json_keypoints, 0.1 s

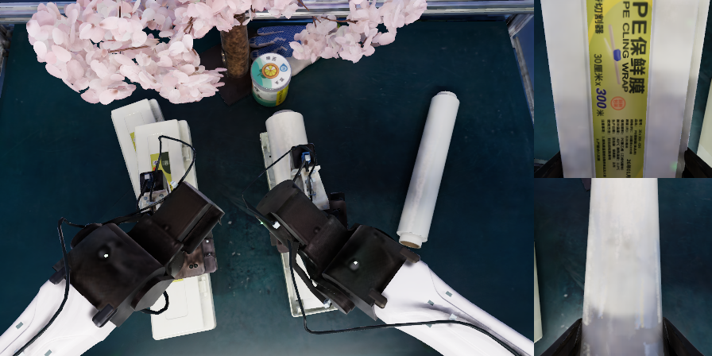R 304 -55 138, 56 10 -82, 14 -99 -2, 66. L 238 142 145, 24 4 -97, 15 -99 -1, 86. Camera 151 3 769, 30 -1 -95, -3 -100 0
{"right": {"points": [236.7, -66.8, 237.2, 297.7, -12.4, 139.3, 309.7, -97.9, 137.4]}, "left": {"points": [209.2, 137.2, 261.2, 245.8, 89.9, 144.4, 229.8, 194.7, 145.1]}}

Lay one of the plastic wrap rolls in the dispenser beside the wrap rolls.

{"right": {"points": [235.9, -67.3, 229.8, 299.1, -37.3, 129.8, 305.1, -82.0, 130.3]}, "left": {"points": [209.2, 137.2, 261.0, 242.7, 109.9, 144.3, 232.8, 174.8, 144.8]}}
